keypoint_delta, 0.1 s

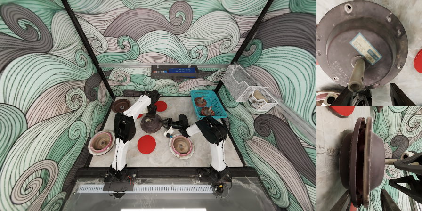R 34 721 413, -95 20 26, -20 -98 1, 41. L -42 665 447, 8 100 2, 14 -3 99, 57. Camera 795, 0 76 65, 100 0 0

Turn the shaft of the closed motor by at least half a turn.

R505518502505508503502518509 L431493490528495502505500498
